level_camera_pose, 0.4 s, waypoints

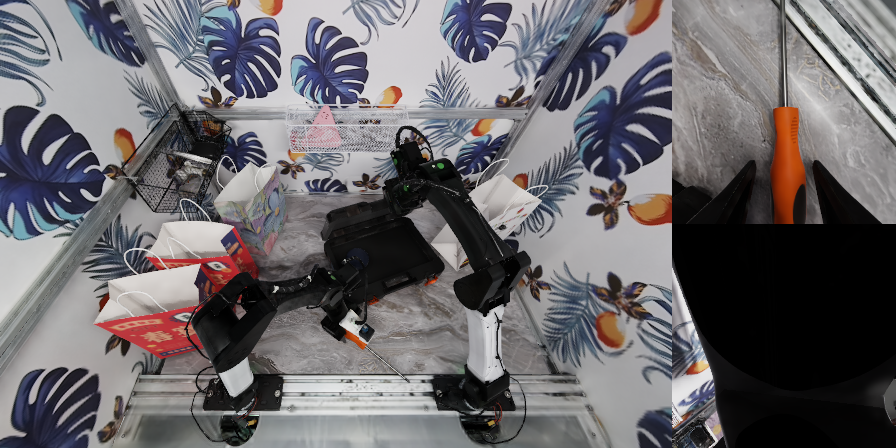R 165 553 531, -17 86 48, 31 51 -80, 36. L 38 777 209, 36 88 -30, -64 0 -77, 60. Camera 798, 0 78 63, 100 0 0
R541638383483586548531551420036 L510694302536588470436500423060

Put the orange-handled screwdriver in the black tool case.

R541635386480582554529558424000 L509696301536588470438499422056
